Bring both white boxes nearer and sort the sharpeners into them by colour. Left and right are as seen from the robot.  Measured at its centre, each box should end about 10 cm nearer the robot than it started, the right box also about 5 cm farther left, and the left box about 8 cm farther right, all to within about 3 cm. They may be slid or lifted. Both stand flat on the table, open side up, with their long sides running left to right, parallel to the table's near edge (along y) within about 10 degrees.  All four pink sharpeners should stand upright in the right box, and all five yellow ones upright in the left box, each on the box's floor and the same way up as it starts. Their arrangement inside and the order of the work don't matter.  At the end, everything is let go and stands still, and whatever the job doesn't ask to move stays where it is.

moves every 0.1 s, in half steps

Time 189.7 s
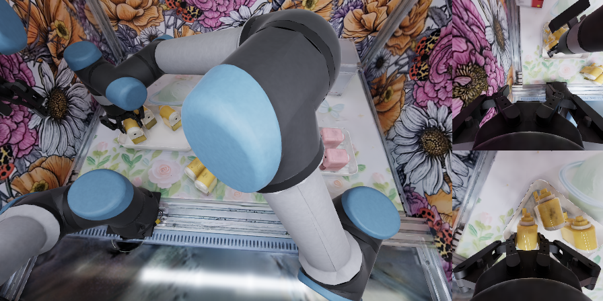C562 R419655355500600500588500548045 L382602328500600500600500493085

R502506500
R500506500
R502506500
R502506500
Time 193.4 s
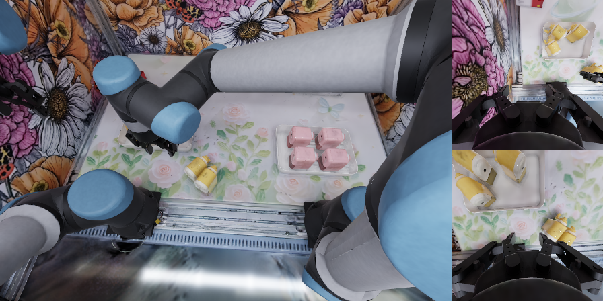C562 R455640320500600500598500482056 L382602328500600500600500493085

R609518406500552500500
R604522414500548500500
R595524423500544500500
R579522436500538500500
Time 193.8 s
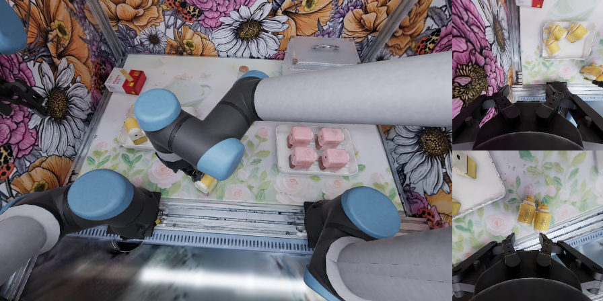C562 R474644305500600500588500453056 L382602328500600500600500493085

R561520451500528500500
R538514469500516500500
R517508487500506500500
R504502496
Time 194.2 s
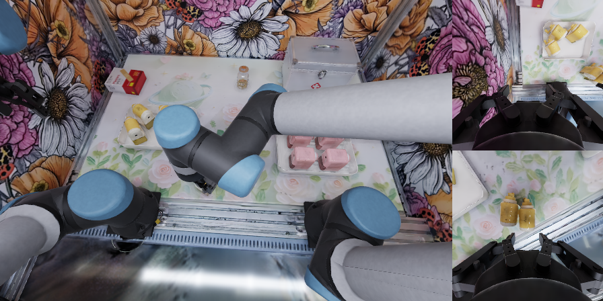C562 R480646300500600500583500445056 L382602328500600500600500493085

hold
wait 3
R502510500
R502518500
R500524500
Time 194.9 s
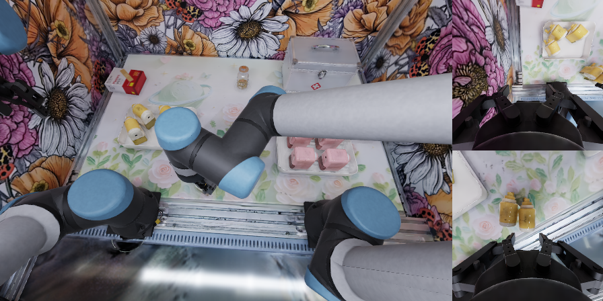C562 R480648300500600500583500445056 L382602328500600500600500493085

R500524500
R502526500
R502526500
R502526500
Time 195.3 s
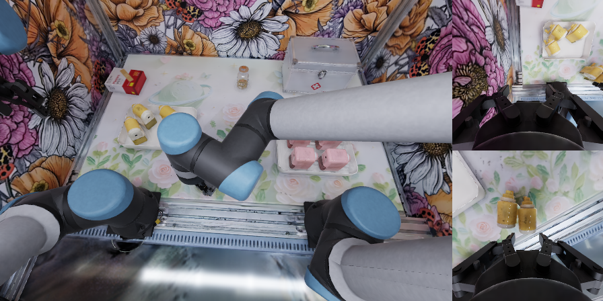C562 R480651300500600500583500445056 L382602328500600500600500493085

R502524500
R502524500
R502522500
R502520500
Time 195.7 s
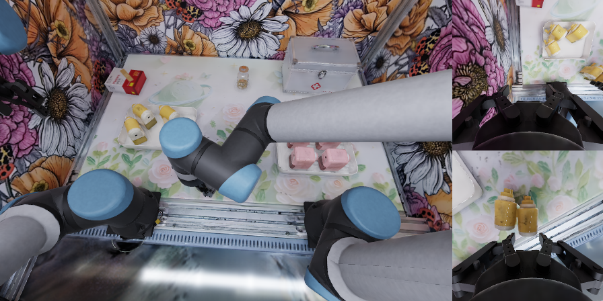C562 R480655300500600500583500445056 L382602328500600500600500493085

R504518498
R504516498
R504512502
R506508506
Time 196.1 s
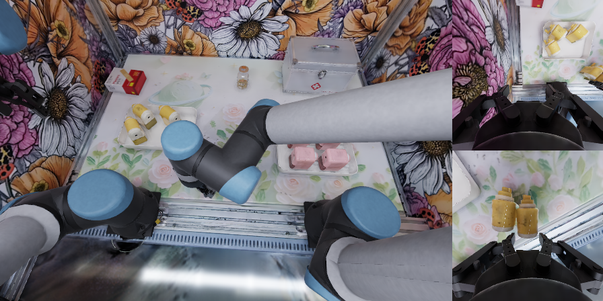C562 R480657300500600500583500445056 L382602328500600500600500493085

R507506508
R507506508
R507506508
R507506508
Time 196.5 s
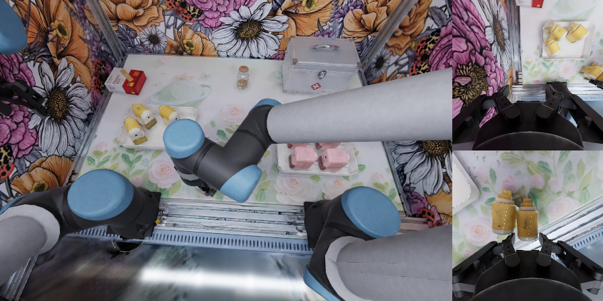C562 R481657301500600500583500445056 L382602328500600500600500493085

R506504506
R504504506
R504504506
R504504506
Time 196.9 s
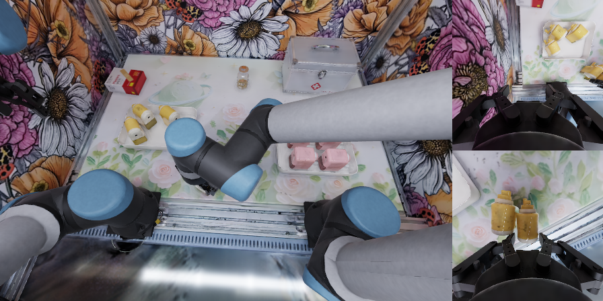C562 R481657302500600500583500445056 L382602328500600500600500493085

R506504506
R506504506
R507504508
R505502508
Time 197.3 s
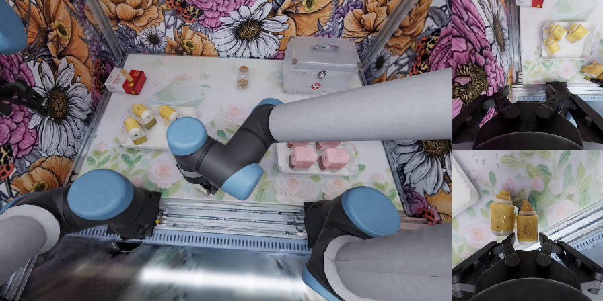C562 R482658302500600500583500445056 L382602328500600500600500493085

R504502506
R504502506
R504502506
R504502504
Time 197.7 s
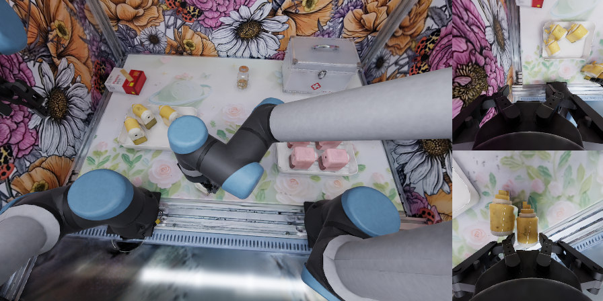C562 R483658303500600500583500445056 L382602328500600500600500493085

hold
hold
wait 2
R500498502500500500460
R500494502500500500460
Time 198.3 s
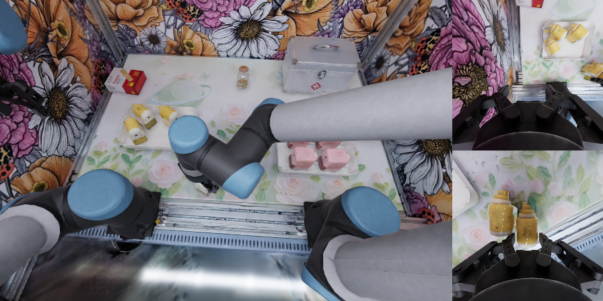C562 R483658303500600500583500445050 L382602328500600500600500493085

R500492500500500500460
R500488500500500500460
R498476500500500500460
R498464500500500500460
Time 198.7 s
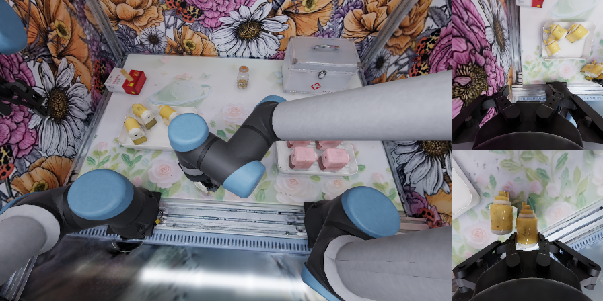C562 R483655303501600500583499445045 L382602328500600500600500493085

R498436502
R496416502
R496398502
R496398500
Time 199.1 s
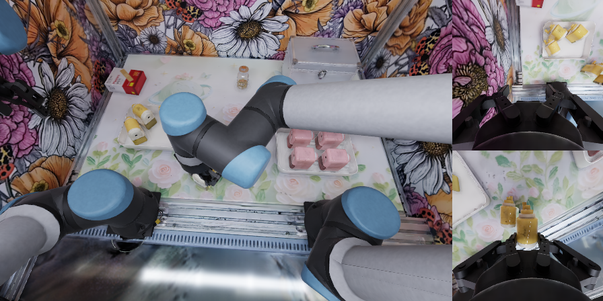C562 R483640303501600499583499445045 L382602328500600500600500493085

R470406528500484502490
R442414558500468502490
R452448550500472502490
R480478522500488500490
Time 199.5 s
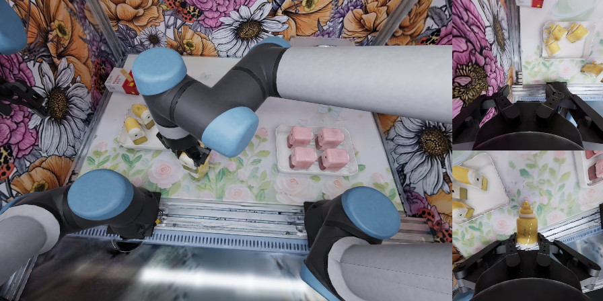C562 R476627310500600500590500457045 L382602328500600500600500493085

hold
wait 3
R489498509500496500490
R466494531500486500490
R433492563500472500490
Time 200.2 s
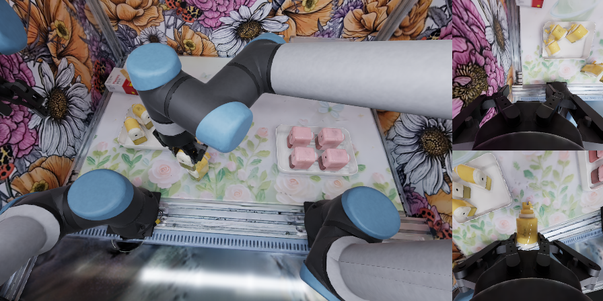C562 R473627314500600500593500462045 L382602328500600500600500493085

R405496593500460500490
R388504613500452500490
R383514621500448500490
R387524621500448500490
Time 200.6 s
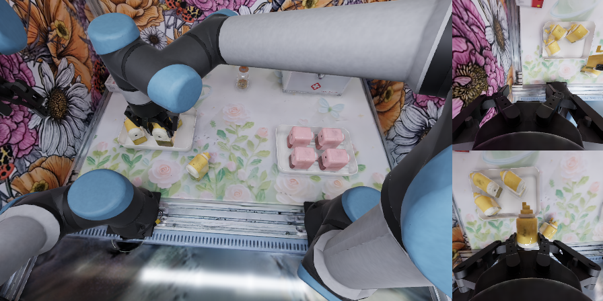C562 R455627331500600500599500487045 L382602328500600500600500493085

R400532612500452500490
R422532590500462498490
R452524558500476498490
R480512526500490500490
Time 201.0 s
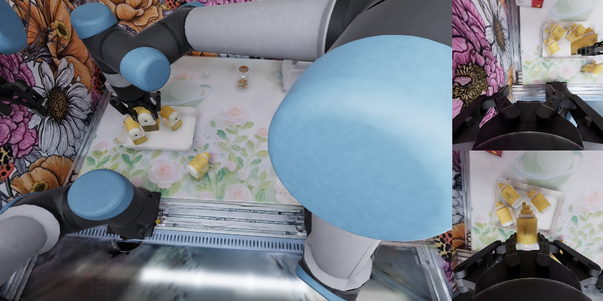C562 R439632349500600500599500513045 L382602328500600500600500493085

R496504506
hold
hold
hold
R500512500
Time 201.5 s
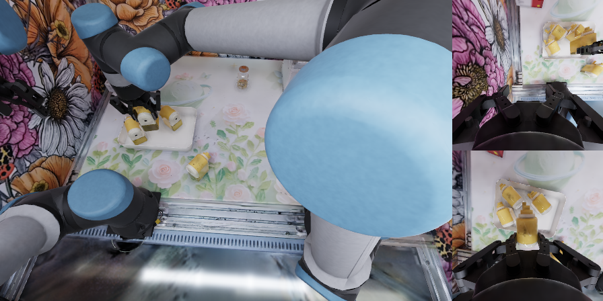C562 R439632349500600500599500514045 L382602328500600500600500493085

R500524500
R500534500
R500536500
R500538500
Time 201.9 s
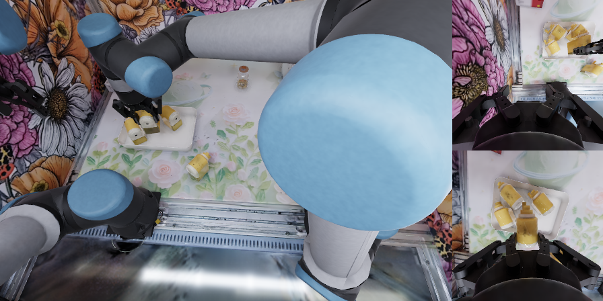C562 R439637349499600500599501514045 L382602328500600500600500493085

R502538500
R502538500
R502536500
R502528498
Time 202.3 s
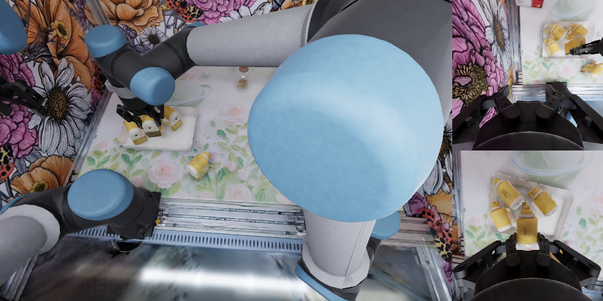C562 R439643350499600500599501514045 L382602328500600500600500493085

R502526498
R502526498
R500530500
R502528498
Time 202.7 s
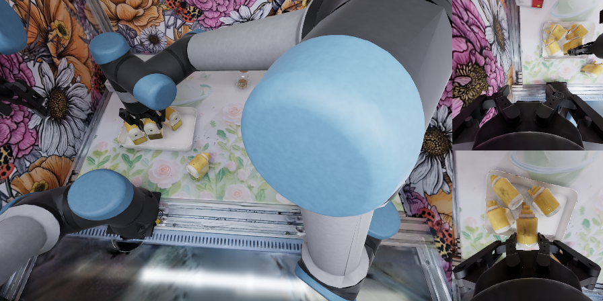C562 R439647350499600500599501514045 L382602328500600500600500493085

R502526498
R502522498
R500520500
R502520498
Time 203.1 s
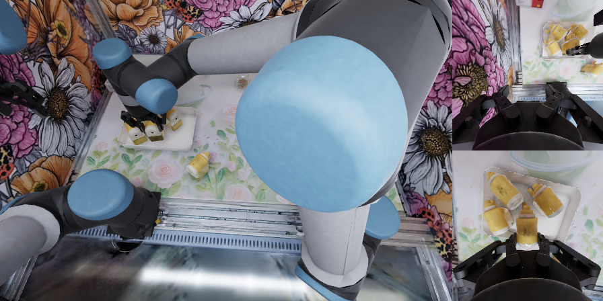C562 R439650350499600500599501514045 L382602328500600500600500493085

R502520498
R502518498
R502516498
R502514498
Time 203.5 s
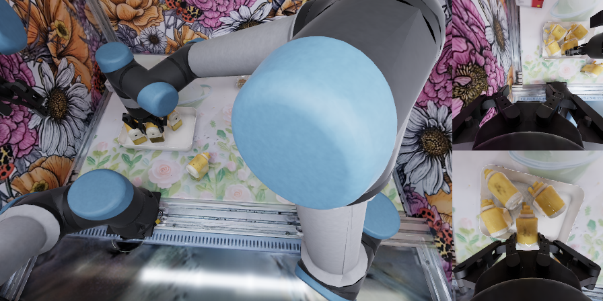C562 R439652349499600500599501514045 L382602328500600500600500493085

R502514498
R502514500
R502512498
R502512498
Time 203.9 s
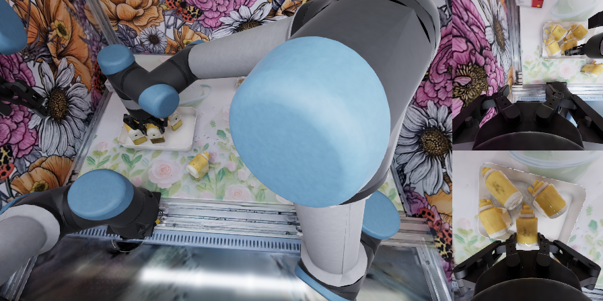C562 R439654350499600500599501514045 L382602328500600500600500493085

R500510498
R500512498
R500510498
R500510498
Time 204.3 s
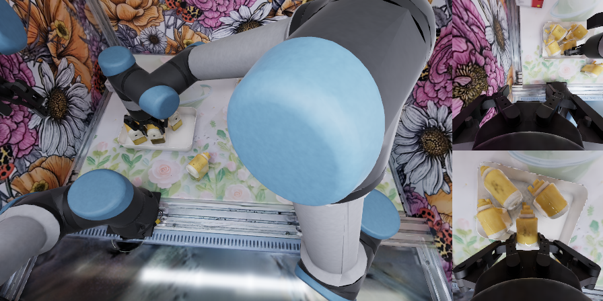C562 R439655350499600500599501514045 L382602328500600500600500493085

R502510498
R502512498
R502512498
R500512498
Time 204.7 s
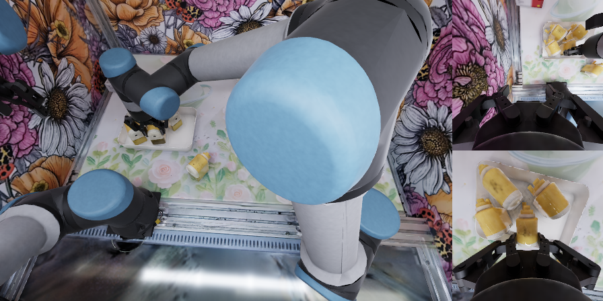C562 R439656350499600500599501514045 L382602328500600500600500493085

R502510498
R502508498
R502506498
R500506498
R500506498
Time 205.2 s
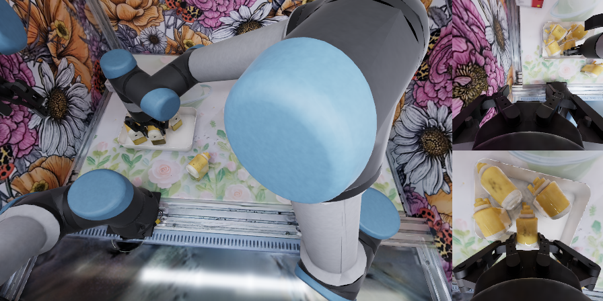C562 R439656350500600500599500514045 L382602328500600500600500493085

R500504498
hold
hold
R500500498500500500514
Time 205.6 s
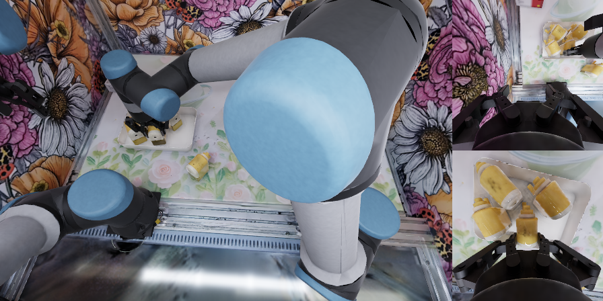C562 R439657350500600500599500514045 L382602328500600500600500493085

R500500498500500500512
R500496498500500500512
R500492500500500500509
R500464500
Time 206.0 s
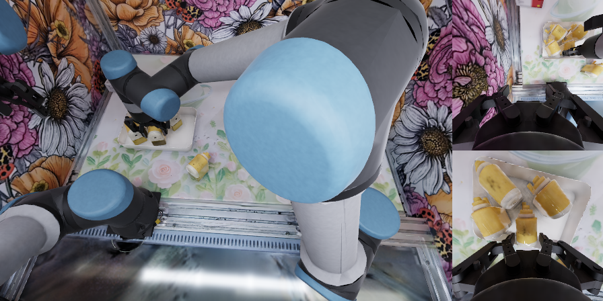C562 R440656349500600500599500514057 L382602328500600500600500493085

R498436500
R528414478500516500500
R559414453500532500500
R551440460502526500500
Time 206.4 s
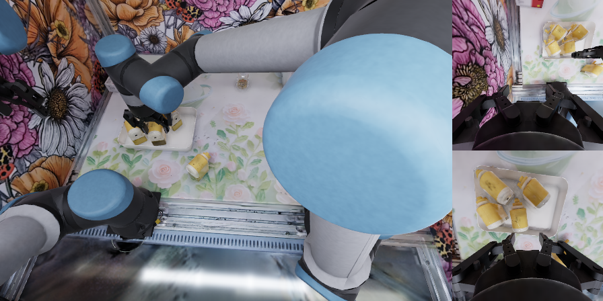C562 R446644344501600499600499502057 L382602328500600500600500493085

R519470485502510502500
R498494502
R500494502
R502494502
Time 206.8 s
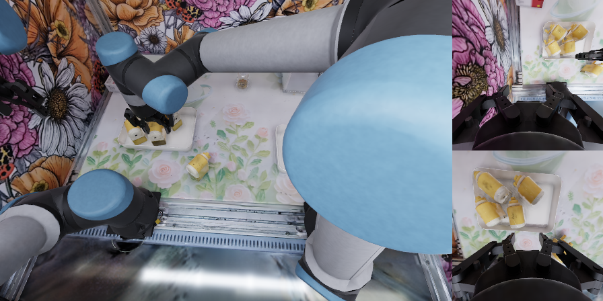C562 R447642343500600500600500500057 L382602328500600500600500493085

R502496502
hold
hold
R508498495500506500500
R525498482500516500500
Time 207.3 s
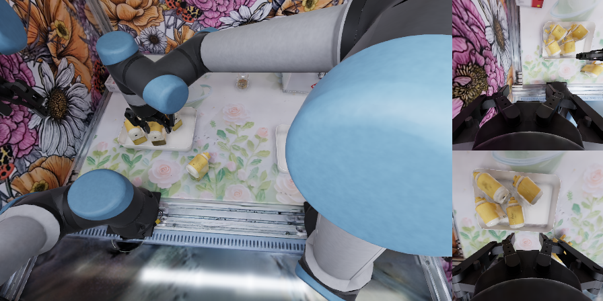C562 R448642343500600500600500498057 L382602328500600500600500493085

R549500462500532500500
R572504446500546500500
R587508433500556500500
R597512427500562500500
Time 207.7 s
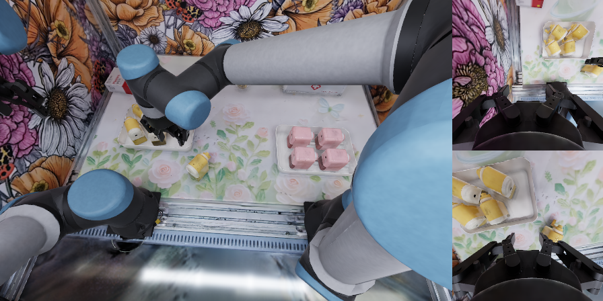C562 R461643332500600500595500469057 L382602328500600500600500493085

R595514425500560500500
R587516431500554500500
R568516445500544500500
R545512465502528502500
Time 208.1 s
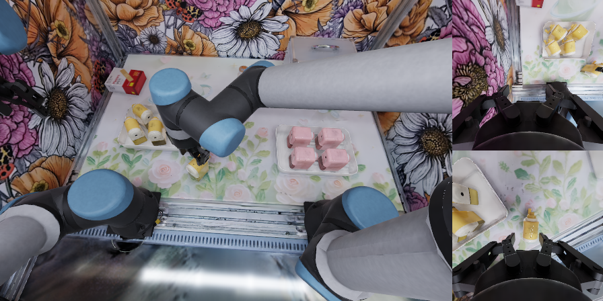C562 R475646321501600499582499443057 L382602328500600500600500493085

R519504487502514502500
R504500498
hold
hold
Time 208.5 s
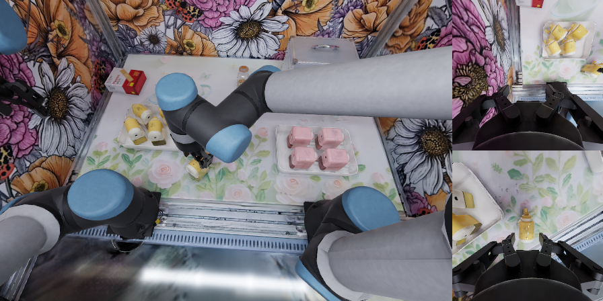C562 R478646319500600500578500438057 L382602328500600500600500493085

hold
R500508500
R500516500
R500522500
R500524500
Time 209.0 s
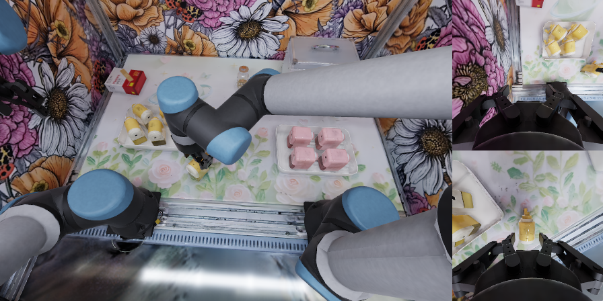C562 R477649319499600501578501438057 L382602328500600500600500493085

R500522500
R500522500
R500518500498498498500
R502518498
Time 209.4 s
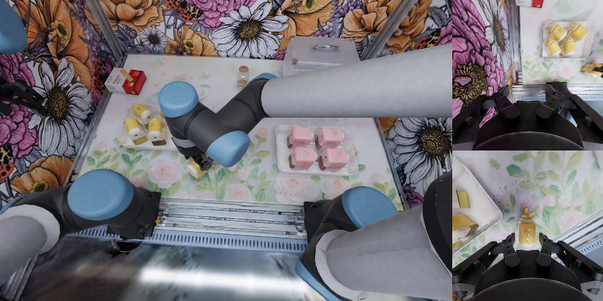C562 R477652319500600500579500438057 L382602328500600500600500493085

R502516498
R500516500
R500514500
R502514500
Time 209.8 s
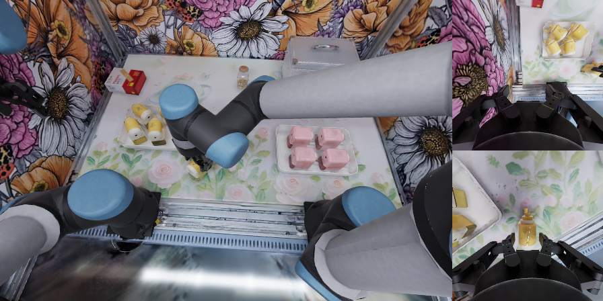C562 R477654319500600500579500438057 L382602328500600500600500493085

R502512498
R502512500
R500510500
R502510498
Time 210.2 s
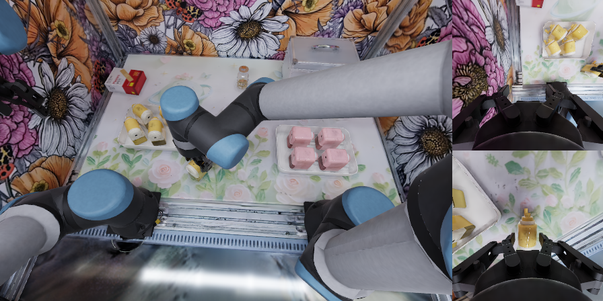C562 R477655320500600500579500438057 L382602328500600500600500493085

R502510498
R502510498
R500510498
R500510498
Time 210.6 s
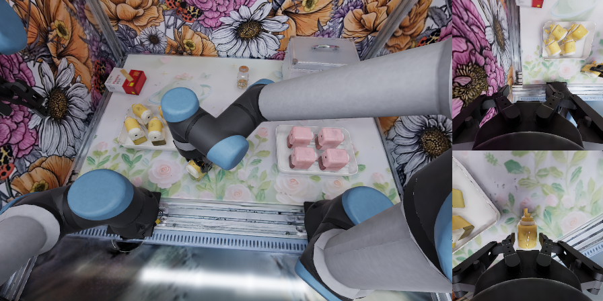C562 R477656320500600500579500438057 L382602328500600500600500493085

R500510498
R502510498
R502510498
R502510498
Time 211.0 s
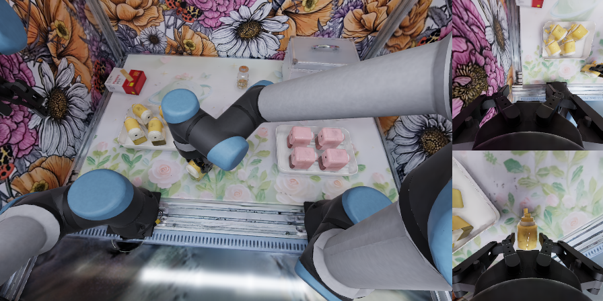C562 R477657320500600500579500438057 L382602328500600500600500493085

R500510498
R500508498
R500506498
R502504498
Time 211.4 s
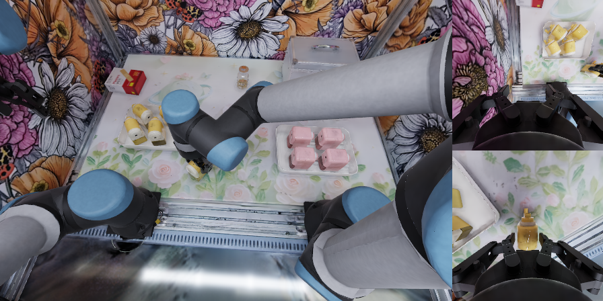C562 R477658320500600500579500438057 L382602328500600500600500493085

R502504498
hold
hold
hold
hold
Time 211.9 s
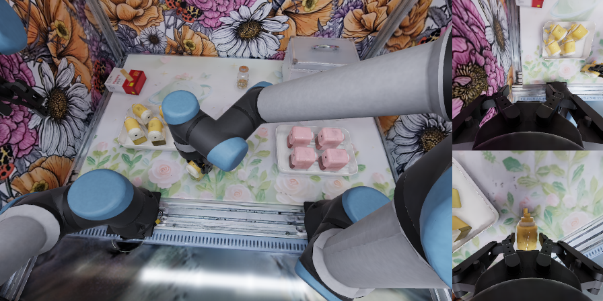C562 R478658319500600500579500438057 L382602328500600500600500493085

R500498500500500500460
R500496500500500500460
R500492500500500500460
R498490500500500500460
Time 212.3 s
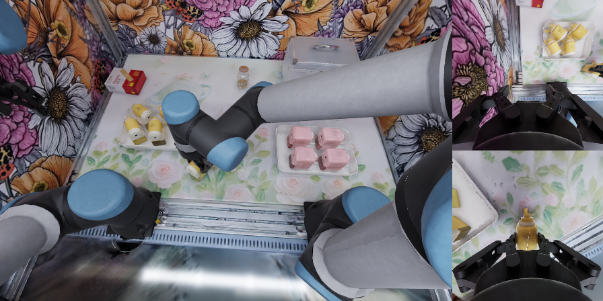C562 R478658319501600499579499438045 L382602328500600500600500493085

R498476500500500502460
R496464502502500502460
R496444502
R496434504
